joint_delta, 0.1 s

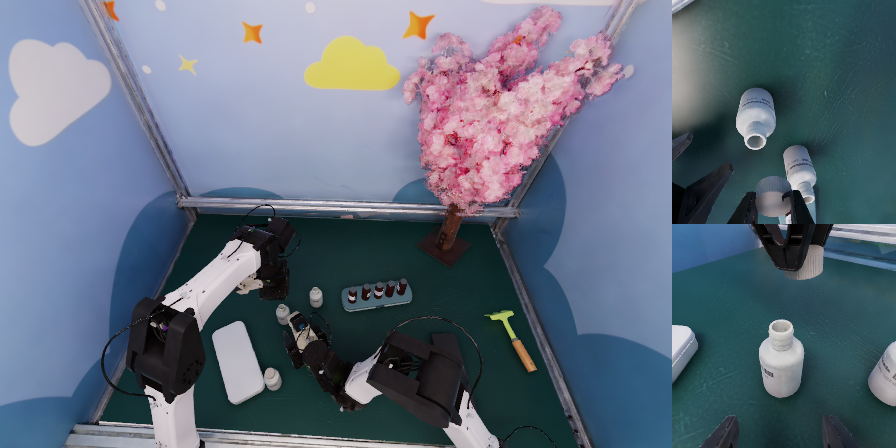R joints 63 124 52 55 25 7, 308 109 52, 78 55 -30, 57 -82 0, 51. L joints -22 114 101 -70 2 -115, 374 142 130, 10 -8 -99, 99 5 10, 22. Camera -56 -1 860, 68 0 -73, -1 -100 0

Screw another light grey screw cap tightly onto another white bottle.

R501506497517504497501 L497521486489484484478
